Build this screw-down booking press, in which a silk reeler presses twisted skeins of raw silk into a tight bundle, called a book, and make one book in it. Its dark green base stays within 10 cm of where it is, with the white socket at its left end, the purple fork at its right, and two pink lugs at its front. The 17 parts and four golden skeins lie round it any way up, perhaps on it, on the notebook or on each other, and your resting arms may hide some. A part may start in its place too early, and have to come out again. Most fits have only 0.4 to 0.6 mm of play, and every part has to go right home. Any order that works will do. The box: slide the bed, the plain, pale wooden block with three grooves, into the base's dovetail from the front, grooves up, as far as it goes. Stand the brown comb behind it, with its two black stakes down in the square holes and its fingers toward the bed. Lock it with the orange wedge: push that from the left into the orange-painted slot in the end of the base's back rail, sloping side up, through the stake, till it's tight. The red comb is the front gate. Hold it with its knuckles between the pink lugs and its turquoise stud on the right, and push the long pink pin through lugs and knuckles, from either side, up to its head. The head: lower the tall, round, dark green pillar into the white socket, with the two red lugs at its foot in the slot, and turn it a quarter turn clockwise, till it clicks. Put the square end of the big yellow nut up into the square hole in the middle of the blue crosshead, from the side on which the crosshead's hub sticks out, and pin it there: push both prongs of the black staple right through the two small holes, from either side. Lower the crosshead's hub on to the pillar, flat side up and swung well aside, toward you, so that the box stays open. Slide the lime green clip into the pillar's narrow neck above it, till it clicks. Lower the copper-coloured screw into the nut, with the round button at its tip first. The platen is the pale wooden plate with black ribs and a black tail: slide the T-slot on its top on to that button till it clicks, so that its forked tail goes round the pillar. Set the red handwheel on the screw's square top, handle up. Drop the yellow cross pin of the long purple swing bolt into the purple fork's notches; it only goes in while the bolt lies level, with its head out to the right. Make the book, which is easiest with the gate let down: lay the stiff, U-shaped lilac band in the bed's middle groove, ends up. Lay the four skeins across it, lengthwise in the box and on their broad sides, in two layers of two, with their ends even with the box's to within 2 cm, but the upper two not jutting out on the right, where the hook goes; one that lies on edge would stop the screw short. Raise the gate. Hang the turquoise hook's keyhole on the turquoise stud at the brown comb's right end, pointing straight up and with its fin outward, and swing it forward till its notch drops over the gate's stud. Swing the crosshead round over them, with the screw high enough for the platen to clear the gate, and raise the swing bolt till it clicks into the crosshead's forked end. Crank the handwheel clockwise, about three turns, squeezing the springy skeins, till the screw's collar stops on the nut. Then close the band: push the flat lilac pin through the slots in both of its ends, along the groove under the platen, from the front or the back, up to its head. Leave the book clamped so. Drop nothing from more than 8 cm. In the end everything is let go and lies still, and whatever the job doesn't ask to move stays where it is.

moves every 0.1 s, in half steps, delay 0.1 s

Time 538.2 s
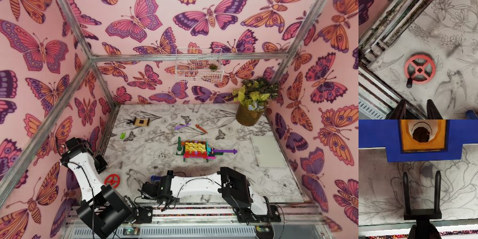C551 R484714295497599513600504497011 L399688320488599510571501571028

R502500507
hold
R500500494
R500500494
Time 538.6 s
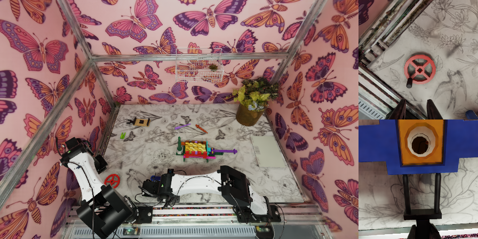C551 R484714297497599513600504496011 L399688320488599510571501571028

R500500494
R500500494
R501500496
hold
R501500502498500501509
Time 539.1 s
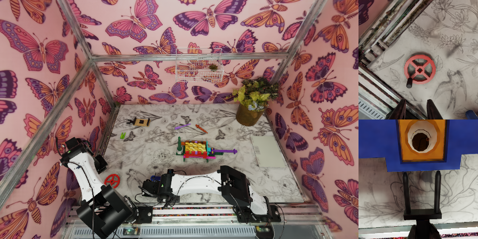C551 R484714296497599511600504497011 L399688320488599510571501571028

R502500507
R503500511
R505500514
R505500514
